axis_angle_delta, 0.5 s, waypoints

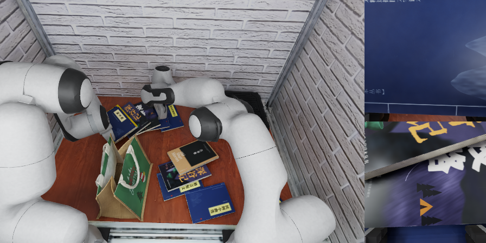R 654 88 29, -8 16 -98, 92 40 -2, 78. L 503 345 17, 4 -2 -100, -75 -66 -2, 78. Camera -115 -40 891, 63 -1 -78, 1 -100 3

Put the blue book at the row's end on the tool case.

right position: 0.0 0.0 0.0; rotation: 0.04 -0.88 -0.48 1.0
left position: 2.6 -3.2 0.0; rotation: -0.10 0.68 -0.73 1.6
